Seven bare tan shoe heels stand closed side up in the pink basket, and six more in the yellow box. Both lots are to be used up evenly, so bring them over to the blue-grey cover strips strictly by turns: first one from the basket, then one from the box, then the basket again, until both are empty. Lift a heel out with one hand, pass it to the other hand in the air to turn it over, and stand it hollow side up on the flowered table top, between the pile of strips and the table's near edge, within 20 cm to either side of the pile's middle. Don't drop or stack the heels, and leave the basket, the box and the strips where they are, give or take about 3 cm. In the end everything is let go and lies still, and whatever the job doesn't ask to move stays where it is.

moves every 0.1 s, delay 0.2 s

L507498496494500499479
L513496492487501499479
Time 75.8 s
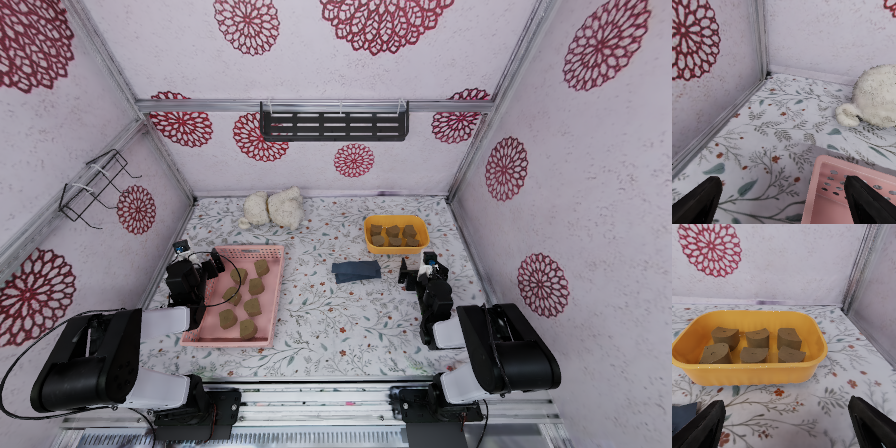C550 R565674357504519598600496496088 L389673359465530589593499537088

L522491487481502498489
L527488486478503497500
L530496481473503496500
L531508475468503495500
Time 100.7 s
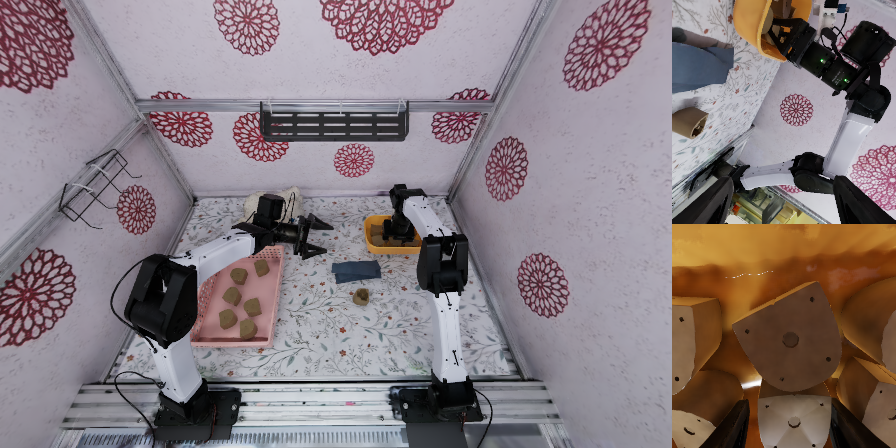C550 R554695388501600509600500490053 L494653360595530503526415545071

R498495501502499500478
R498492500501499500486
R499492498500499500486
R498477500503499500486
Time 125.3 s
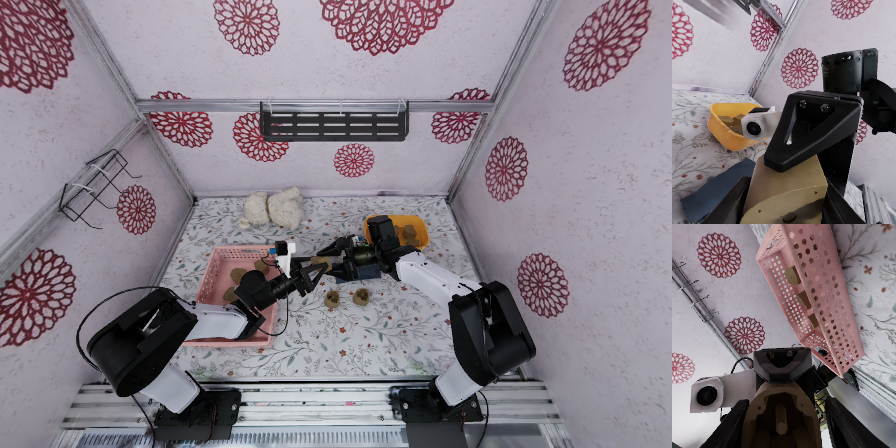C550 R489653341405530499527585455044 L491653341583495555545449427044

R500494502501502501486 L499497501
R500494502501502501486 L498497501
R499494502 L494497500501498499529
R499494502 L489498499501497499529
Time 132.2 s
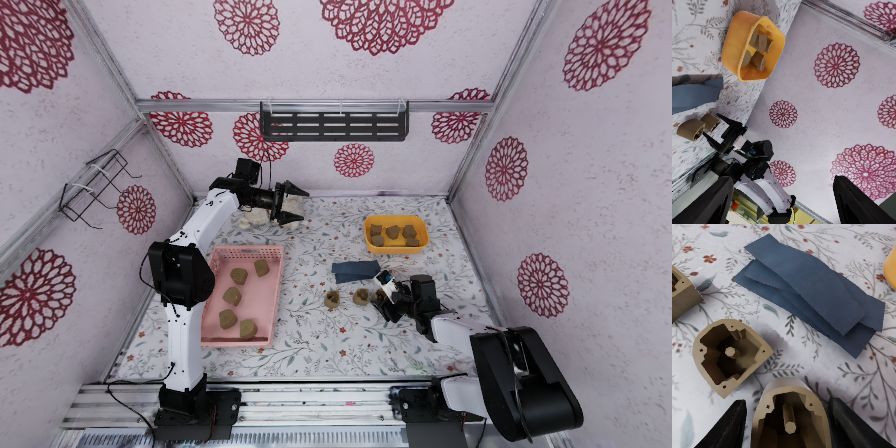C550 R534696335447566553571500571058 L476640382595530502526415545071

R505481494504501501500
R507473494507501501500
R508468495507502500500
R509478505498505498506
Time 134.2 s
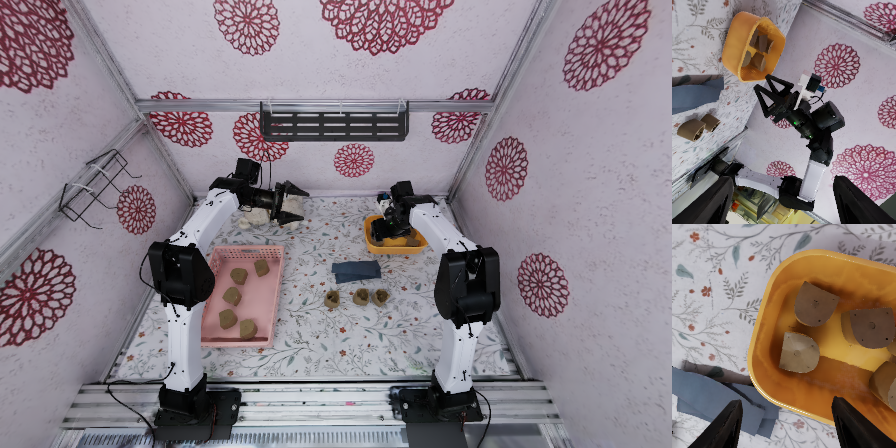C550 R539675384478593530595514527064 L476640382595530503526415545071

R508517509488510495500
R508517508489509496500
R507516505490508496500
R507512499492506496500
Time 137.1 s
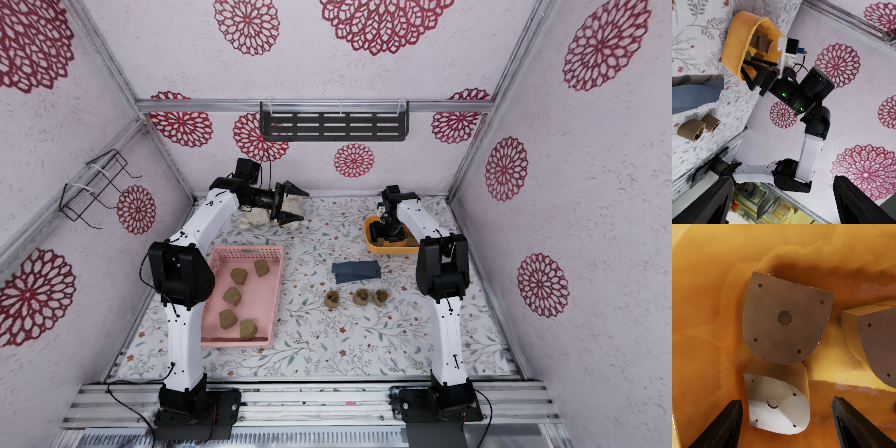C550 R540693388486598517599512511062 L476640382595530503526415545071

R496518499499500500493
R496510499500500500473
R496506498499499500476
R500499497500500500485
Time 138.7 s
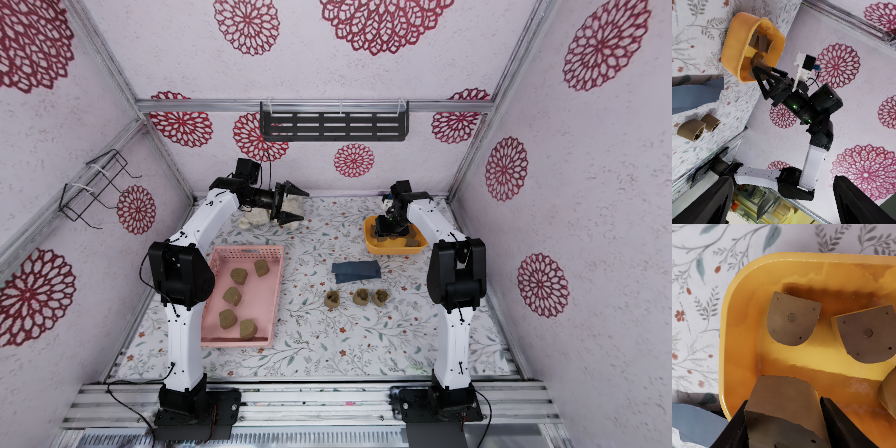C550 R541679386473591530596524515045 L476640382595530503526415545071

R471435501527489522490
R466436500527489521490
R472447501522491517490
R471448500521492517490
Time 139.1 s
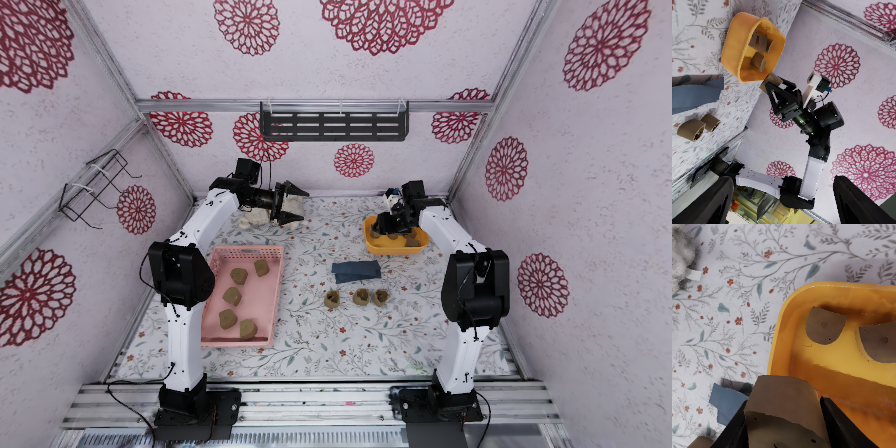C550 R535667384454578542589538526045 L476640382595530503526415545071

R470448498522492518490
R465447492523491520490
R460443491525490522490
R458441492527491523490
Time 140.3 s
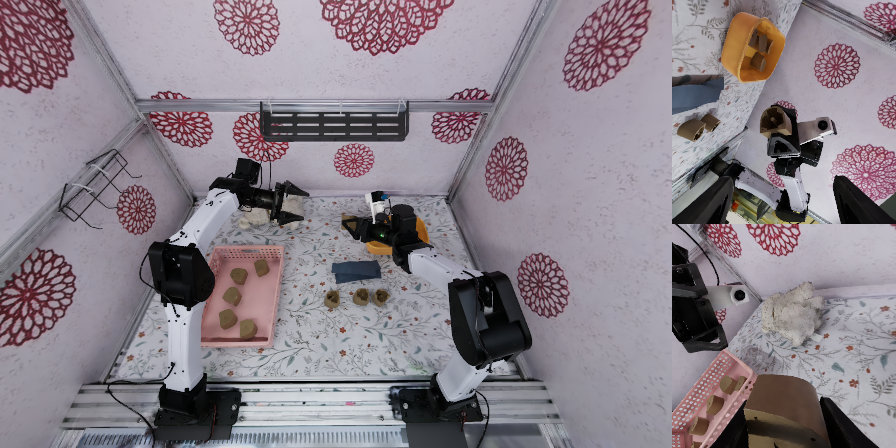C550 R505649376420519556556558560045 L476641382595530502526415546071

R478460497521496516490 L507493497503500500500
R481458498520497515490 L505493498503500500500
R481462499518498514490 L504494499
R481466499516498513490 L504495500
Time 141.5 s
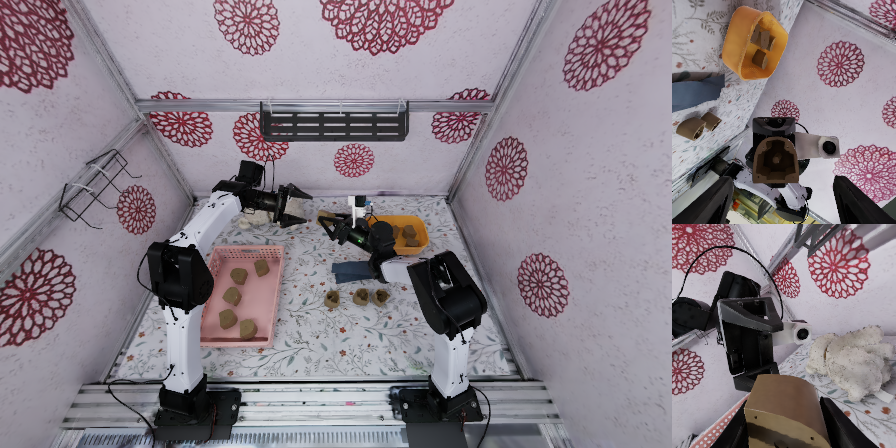C550 R489644375414486549535555576045 L478641380595530502526415546071

R496481499508500505490 L501498501
R498479499508501504490 L501498501
R499479499507501504490 L501498501
R499480499507501503490
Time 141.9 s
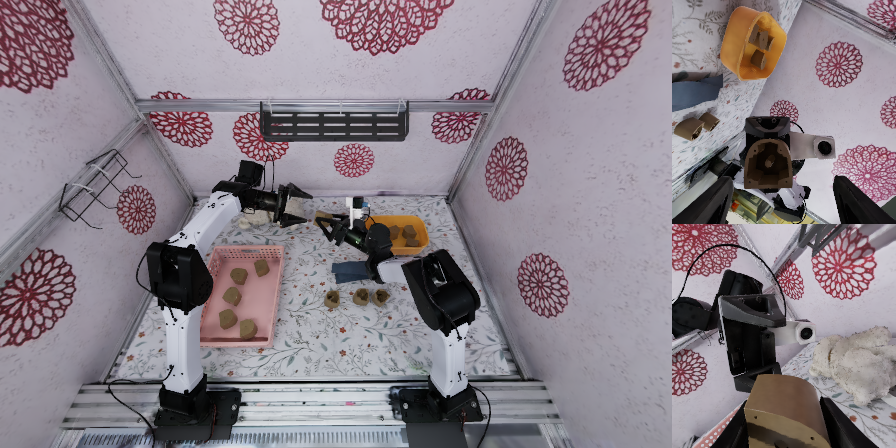C550 R487644375414483549533555577045 L479641380595530502526415546071

R499480499507500503490
R500483499506500503490
R500488499504500502490
R500494499
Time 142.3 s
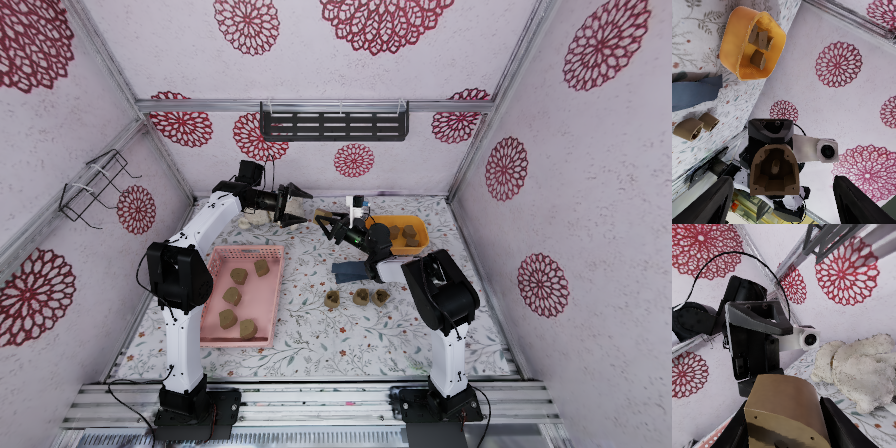C550 R487640375415479548532552579045 L479640380595530502526415546071

R500498500
hold
hold
hold
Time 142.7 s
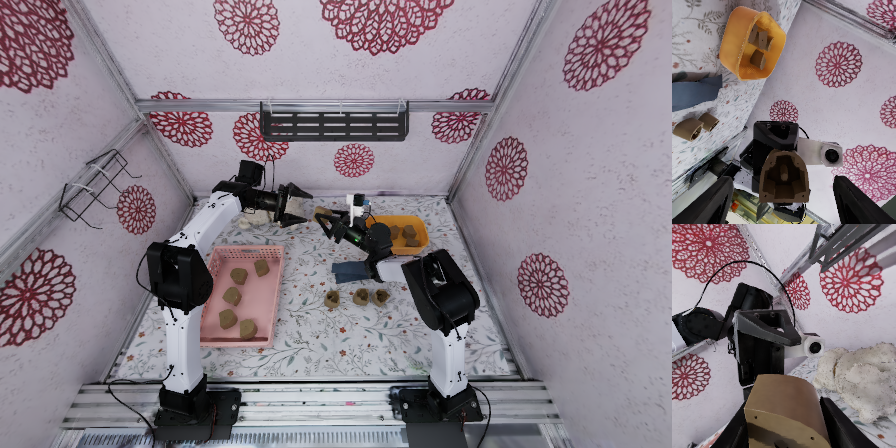C550 R487639375415477548531551580045 L479640380595530502526415546071

hold
L508497499503499500500
L516495497505499499500
L523497490503499500500
L527499485
L520503487498499500500
L513506491496499500500
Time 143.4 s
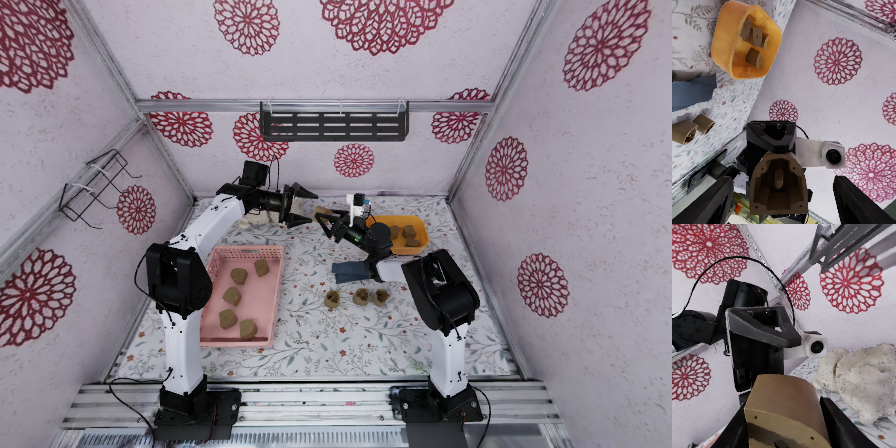C550 R487639375415477548531551580045 L485639377595530503526413542071

L504507498496498500460
L499507501497498501460
L497506501498498501478
R499502498 L497504501499499501486
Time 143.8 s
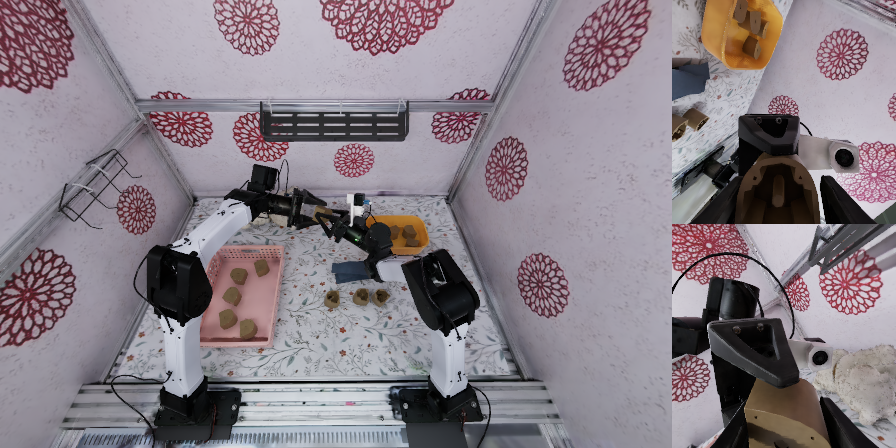C550 R488638376416477549532551580045 L490639374596530501526414544045

R499502497 L497504501499499501486
R499502498 L497504501499499501486
R503502495500499499528 L497504501
R508502492500499498528 L498504501
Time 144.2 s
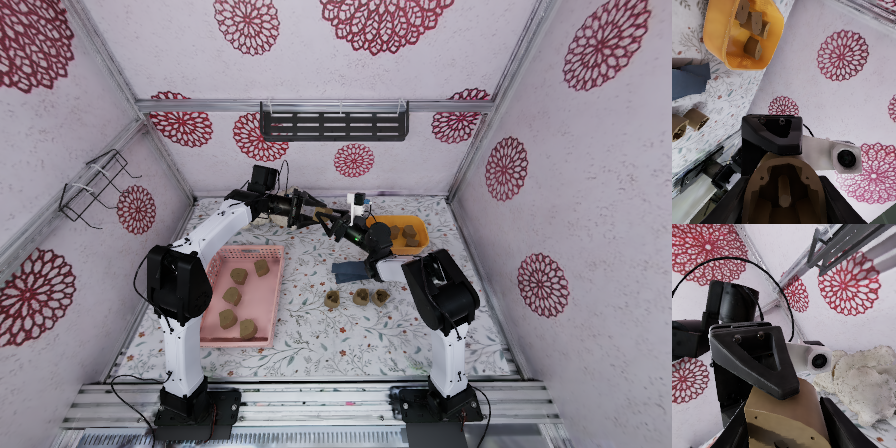C550 R488638376416477549532551580045 L490639374595530501526414544045

R513502488501499499520 L489506506498498503490
R517500486 L481508512498497504490
R523501485 L477513502503496510490
R528502483 L479519491510497515490
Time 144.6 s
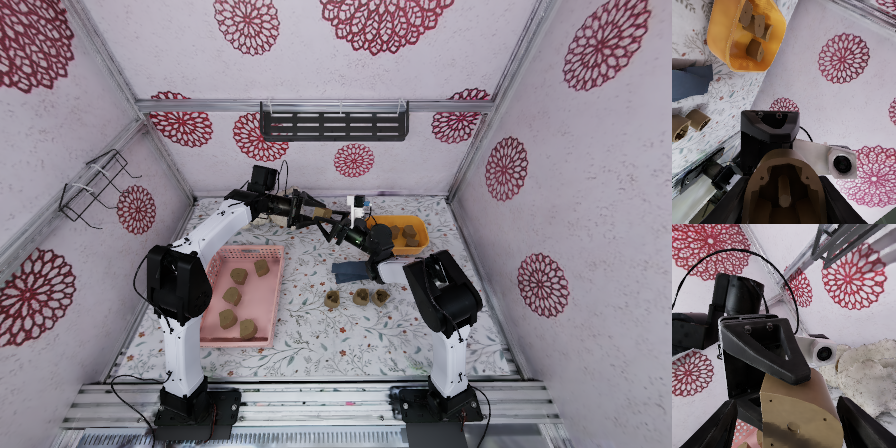C550 R489640372414479547531552580071 L486640375594533504527416546045

R523504481497500501500 L485525480514498520490
R516506481492499502500 L488520476518499521490
R510506480486496504500 L491515477522499522490
R509509480480495505500 L493517477522499522490
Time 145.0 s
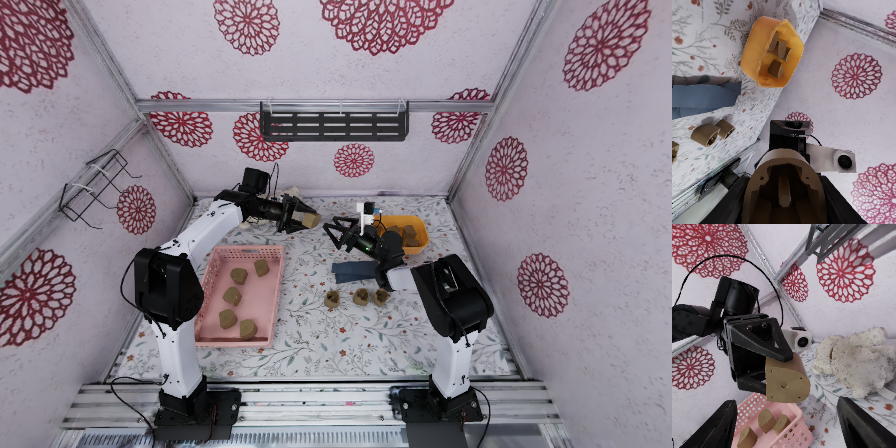C550 R495643368414481548531555578071 L481646371588546511538417542045

R509512481476495506500 L493520479522499523490
R509514482474495506500 L493521483522498524490
R509514482473495506500 L493521485522498524490
R509515482472494506500 L493520486522497524490
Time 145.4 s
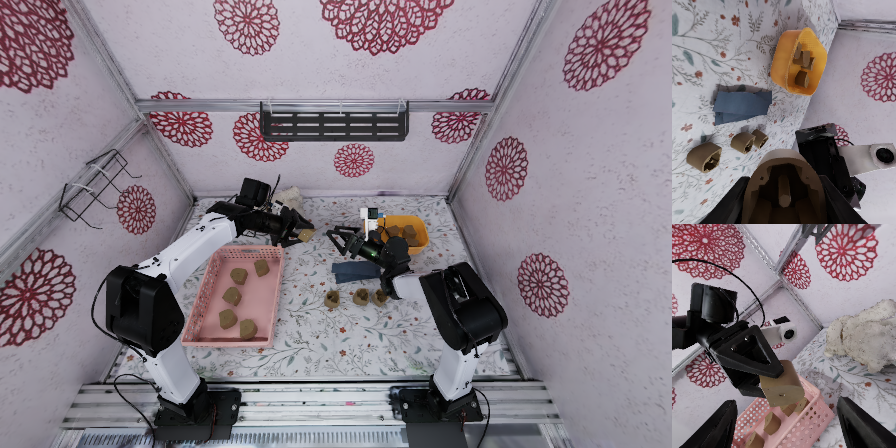C550 R497644361412486546524570567071 L479650361575562521556422528045

R509515481472494507500 L493519487522497523490
R508515481472494507500 L493519487522496523490
R508515480472494507500 L493519489522496523490
R508513480472494506500 L494519490522496523490
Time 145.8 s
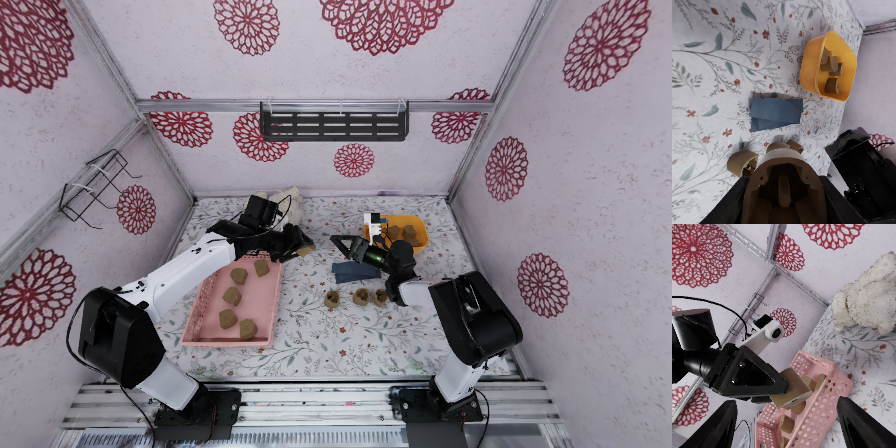C550 R499647355410493543516586549071 L477657352559574534573434517045

R508512481473495507500 L494519491522496523490
R508512481473495507500 L493519492522495523490
R508514481473495507500 L493519493522494522490
R508514481472495506500 L493518494522494522490
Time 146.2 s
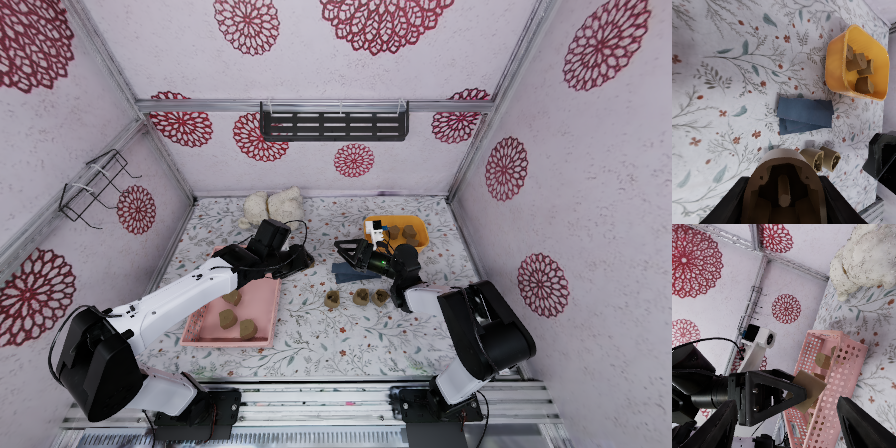C550 R501649349408497538508596526071 L477664344541578547586450507045

R504508488478495506500 L494522496521494523490
R500504495482496505500 L494526497521494524490
R500503499488498503500 L495527498521494523490
R501503501493499502500 L495530499521493524490
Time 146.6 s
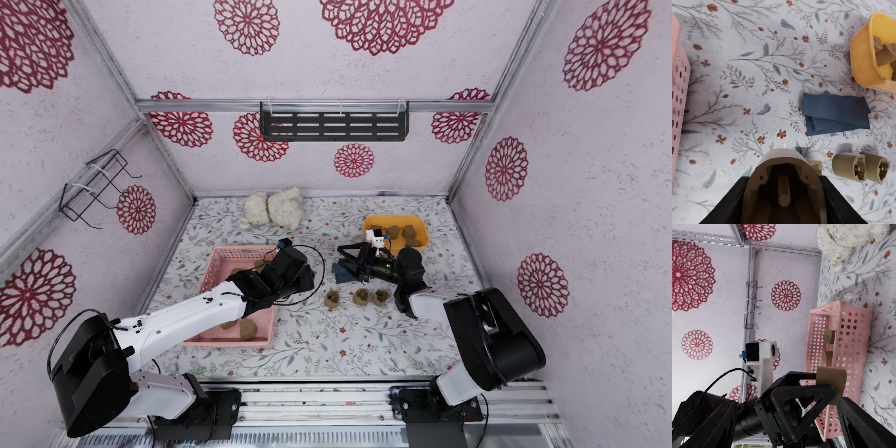C550 R501651345406500533502600504071 L477672338524576560595469502045

R501501502497500501500 L496534499517495522490
R501500503 L497532501514496518490
R502500503 L497524503511497514490
R502500503 L500520505507498510490
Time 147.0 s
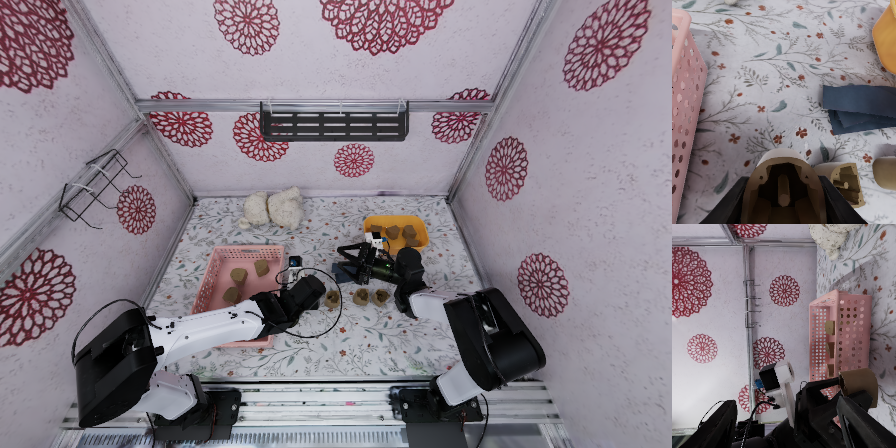C550 R501651344405501532501600498071 L477684334507570571599490501045

R501500503 L503518506504499507490
R501500503 L504519505502499506490
R501501502 L504518504501500506490
R501502501 L504513503501500505490
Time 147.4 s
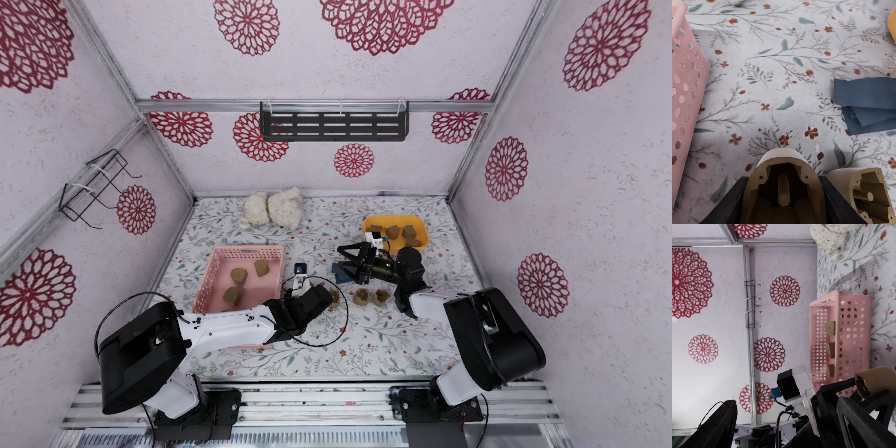C550 R501651345405501532501600498071 L478688335503568573600494501045

R501502501 L502510502502500505490
L501509502502500505490
L500511501501500505490
L498513500501500506490
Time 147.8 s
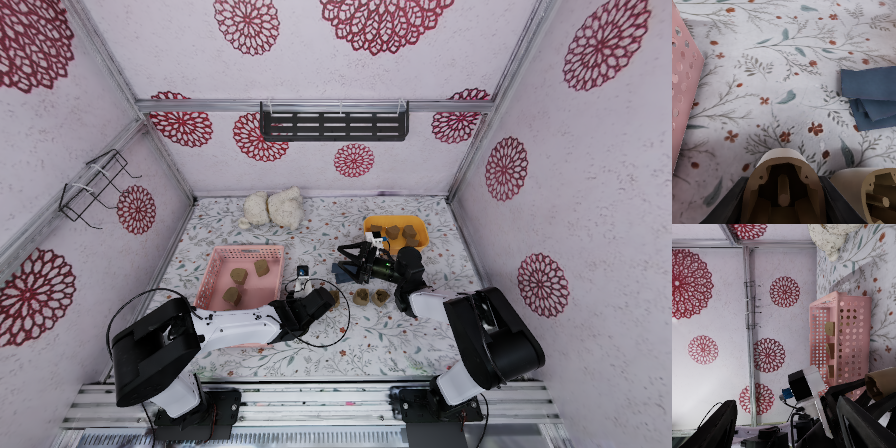C550 R502652345405501533501600498071 L478691335502569572600496501045

L497514499500500506490
L497513499500500506490
L496512500501500506490
L497510500501500506490
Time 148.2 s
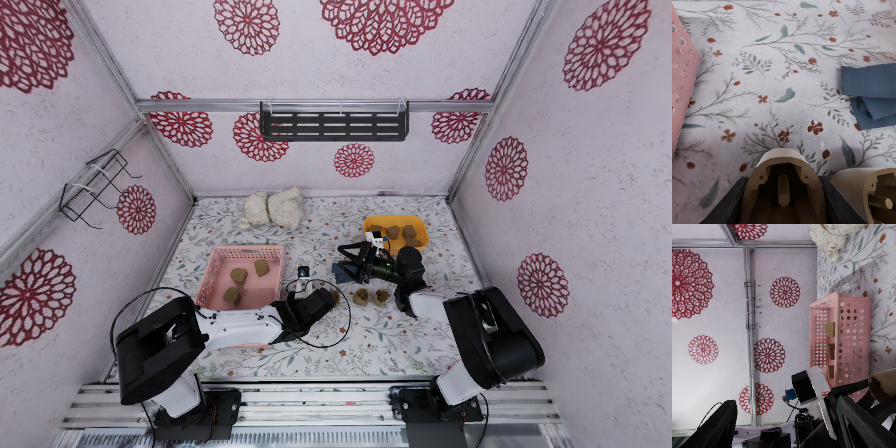C550 R502651345405501533500600498071 L478692335502569572600496501045

L497510500501500505490
L496510499501500506490
L496510499501500506490
L496509499500500505490
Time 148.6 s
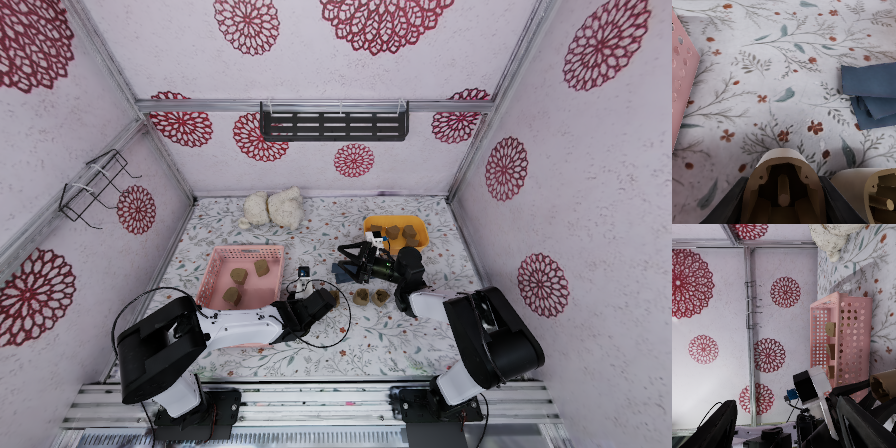C550 R502651345405501533500600498071 L478692335502569572600496501045

L497504500500500503490
L497501500
hold
hold
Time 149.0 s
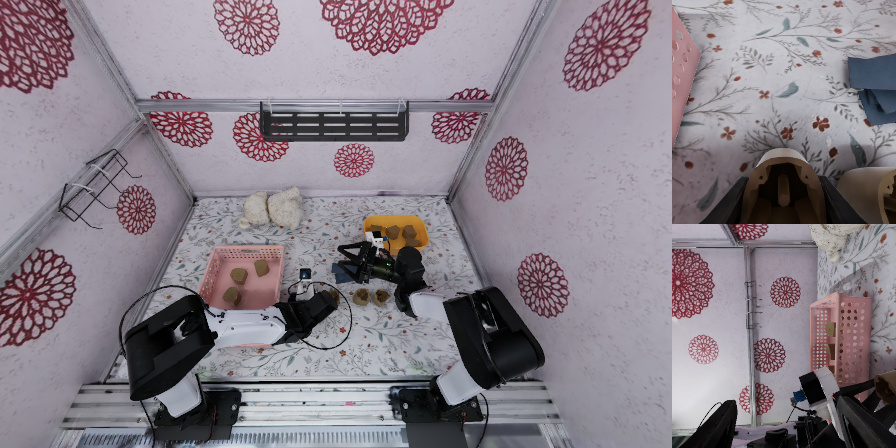C550 R502651345405501533500600498071 L478694335499569572600500501045

hold
hold
hold
L498508499500500501507
L497516498499500502500
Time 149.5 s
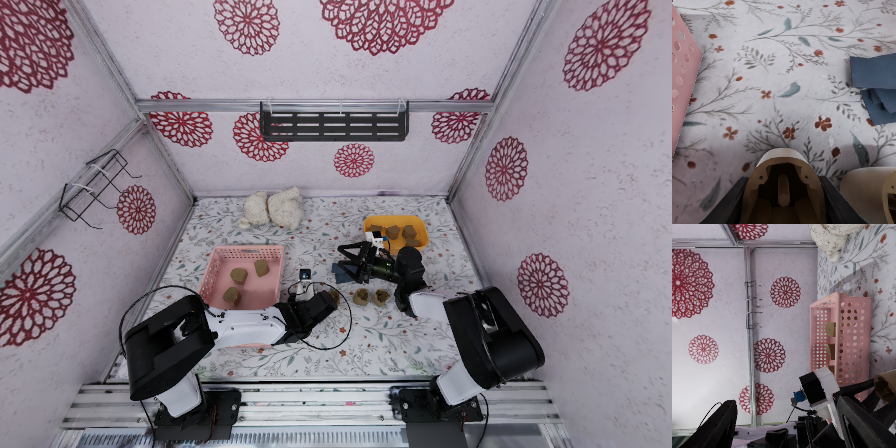C550 R502651345405501533500600498071 L477695335499569572600501501045

L496513498499500502515
L497505498499500501515
L499495498500500499509
L500491498
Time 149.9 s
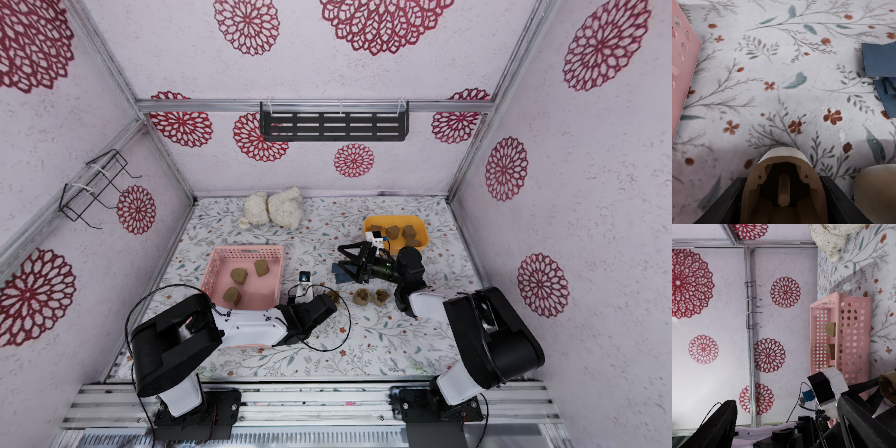C550 R502651345405501533500600498071 L476698334497570572600503501059

L502478499502500497500
L505466499503500494500
L504459495503500494500
L503458492502500494500
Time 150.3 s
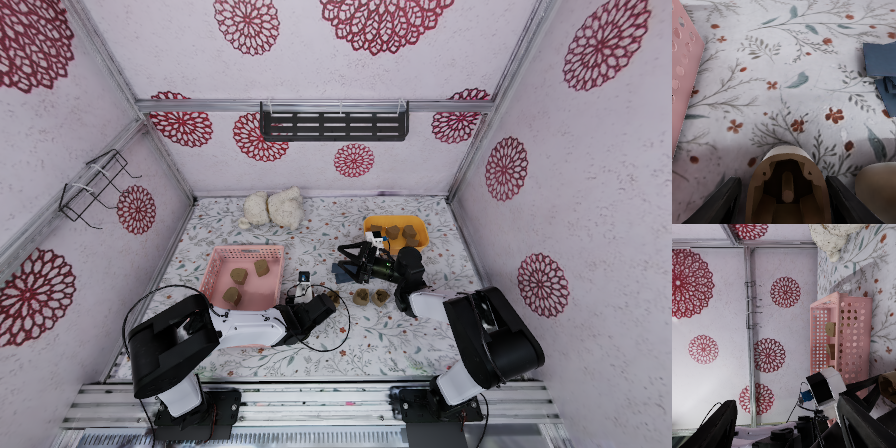C550 R502651345405501533500600498071 L476694333498569573600502501059

L498458490495502497508
L494458490488503498508
L486459490483505499505
L478463489480507500500
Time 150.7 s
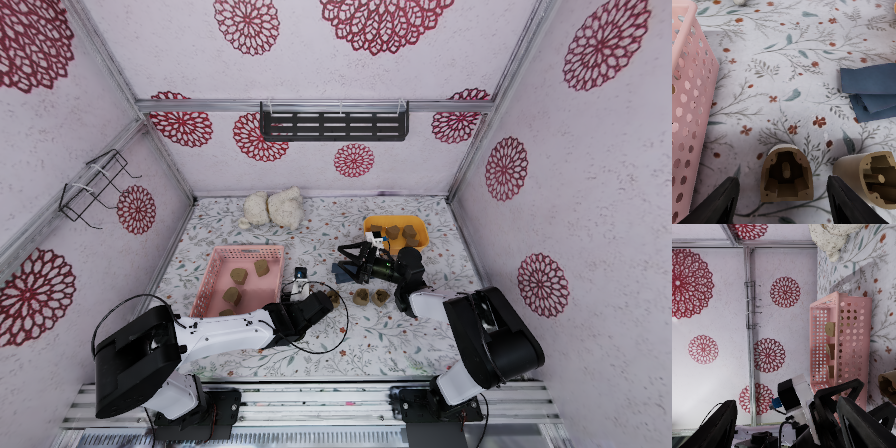C550 R502651345405501533500600498071 L476683331501569572600499499066

L468475488479509503500
L465482488479511503500
L463488489479512503500
L464490490480513502500
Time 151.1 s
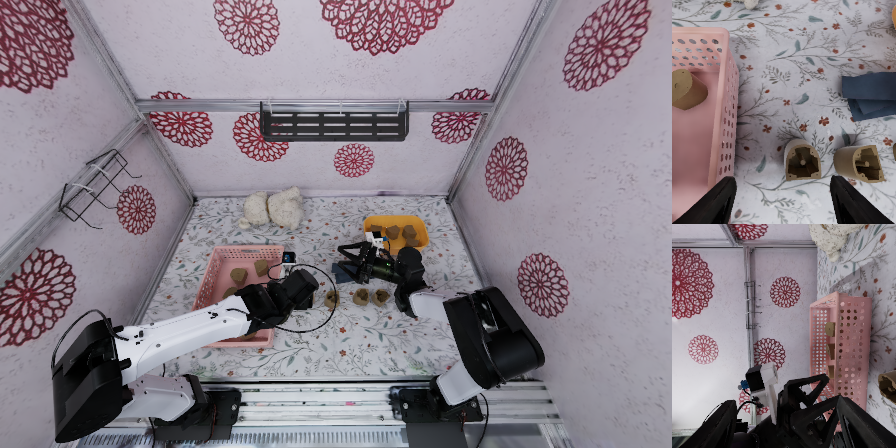C550 R502651345405501533500600498071 L466673331503580560600499496067

L466491492481514501500
L467493492482514500500
L467497494481514500500
L468500494481514501500
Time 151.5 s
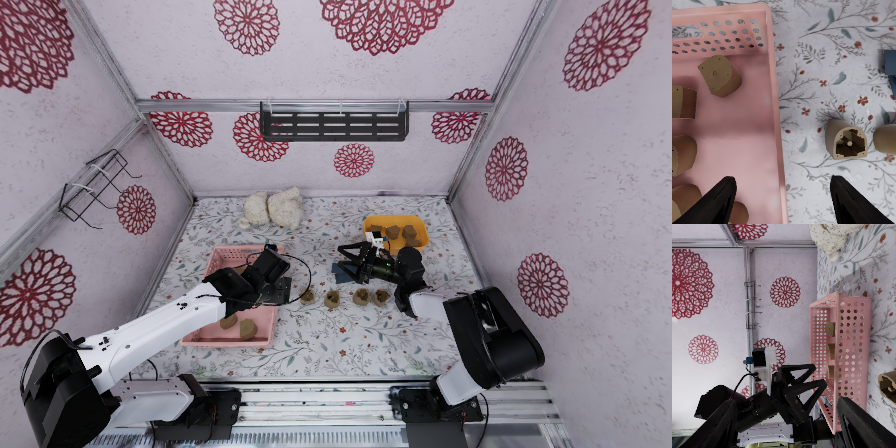C550 R502651345405501533500600498071 L449672331502591542599502490067

L469501496482514500500
L469504496482514500500
L468505497482514500500
L468504499483514500500
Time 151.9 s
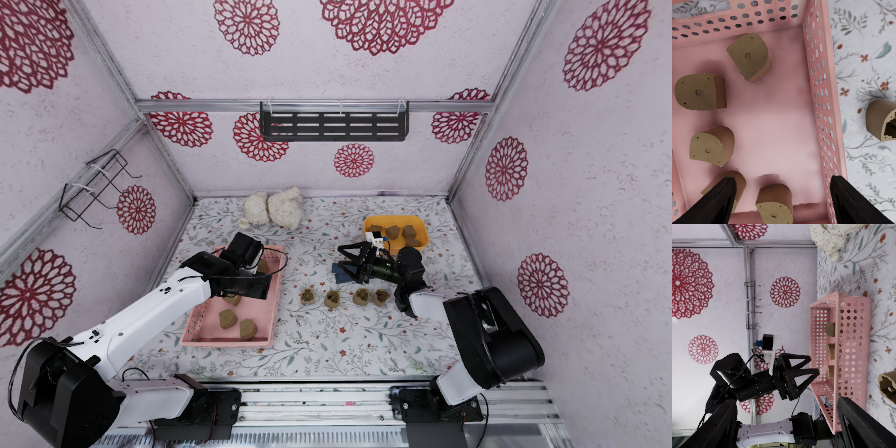C550 R502651345405501533500600498071 L437674331501596528599504484067

L468505501484514500500
L470506501485513500500
L482503499489511498500
L486503499491510498500
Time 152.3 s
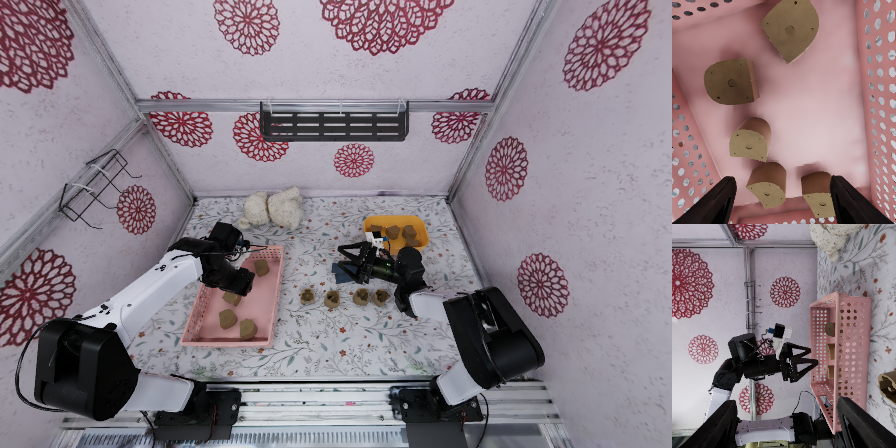C550 R502651345405501533500600498071 L423677333498599512597505475067

L489502500492509498500
L488502503493507498500
L489502503494505498500
L493500501495504498500
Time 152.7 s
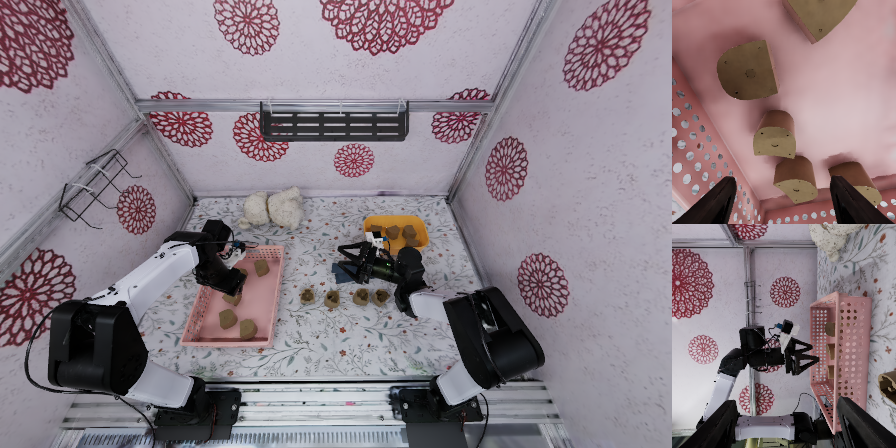C550 R502651345405501533500600498071 L417680333497600503594504467067

L499501501497503497500
L502502500498502497500
L504504500499501497500
L504506500499501497500
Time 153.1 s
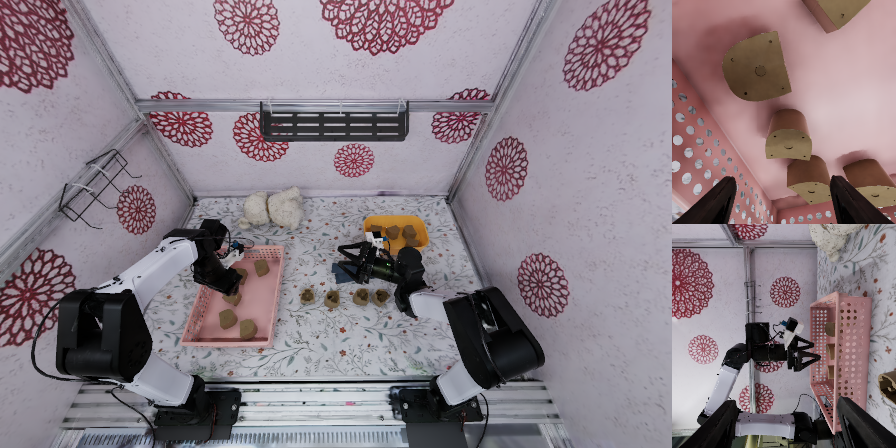C550 R502651345405501533500600498071 L414682333496600500593503464067

L505508499499501497500
L505509498498501497500
L505507498498500497500
L504504498498500497500
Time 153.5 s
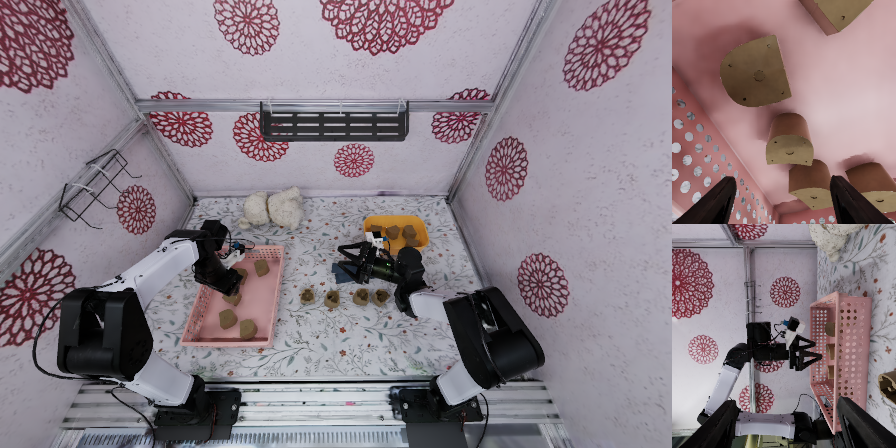C550 R502651345405501533500600498071 L414683334496600500593503462067

L504502498498500497500
L504501497498500497500
L505501497498500497500
L505501497498500497500
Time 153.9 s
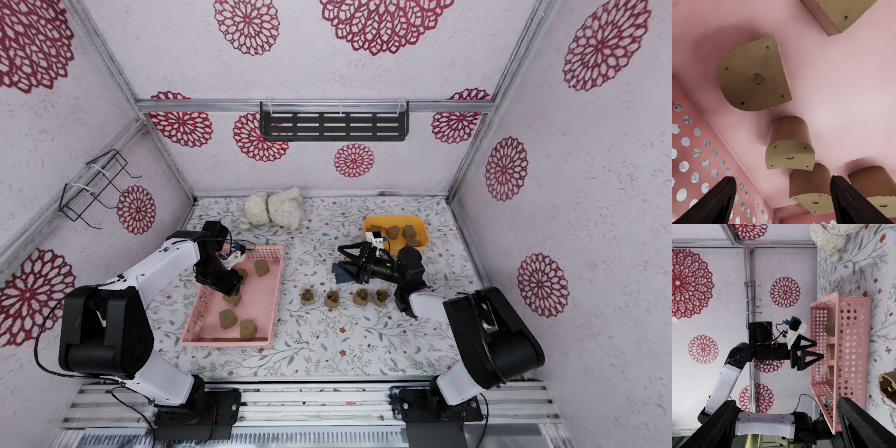C550 R502651345405501533500600498071 L414684334496600500592503462067

L504501497498500497500
L503501497
L503500497
L503500498
L502500498
hold
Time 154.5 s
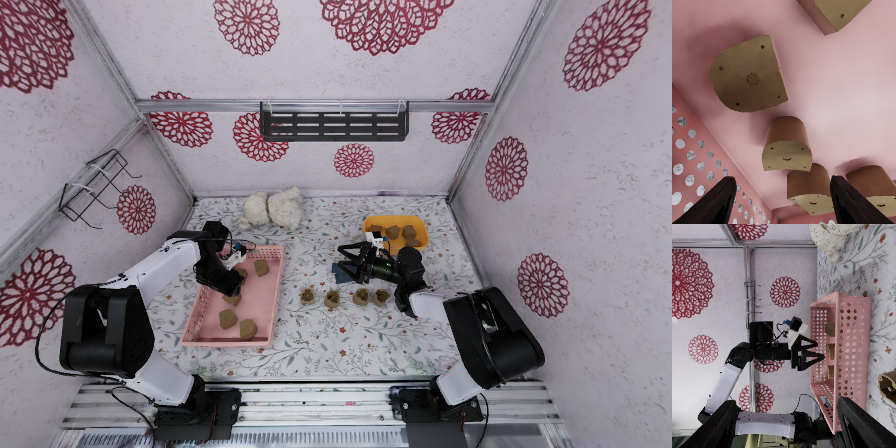C550 R502651345405501533500600498071 L415684334498600499592502462067

hold
hold
hold
L500508501
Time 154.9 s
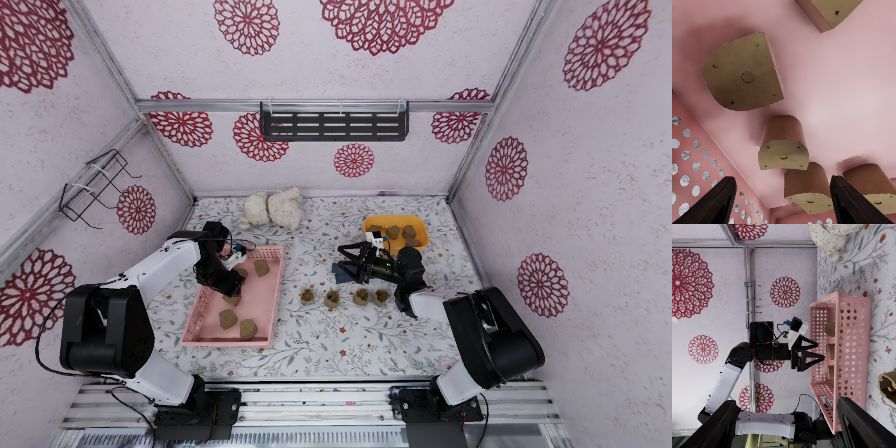C550 R502651345405501533500600498071 L415685333499600499592501462067

L500517502502500500500
L500524502
L500525504
L501522507503500500492
L501522508503500500492
L500518505503500500488
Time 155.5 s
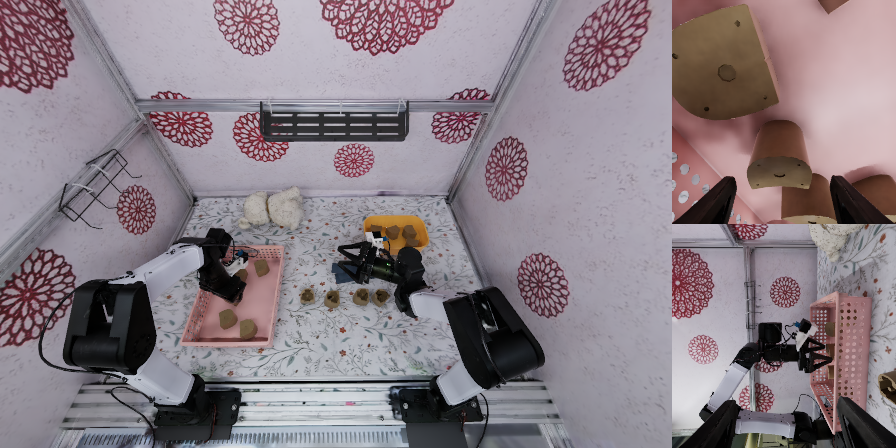C550 R502651345405501533500600498071 L415693332499600497592500462062

L500515503502500500492
L500509503502500500474
L500505504502500500478
L500501502502500500485
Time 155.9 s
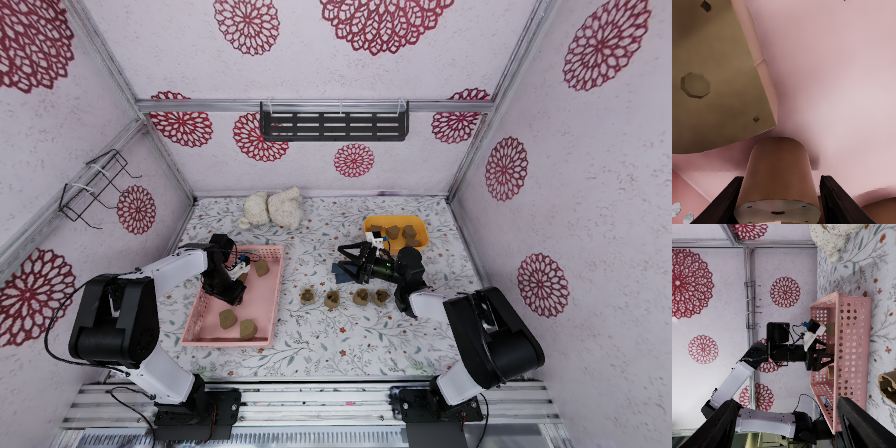C550 R502651345405501533500600498071 L415697331499600497592500462045

L500499501501500500486
L500485503505500500486
L500471506509500500490
L502459506512500499490
L503451506515500497490
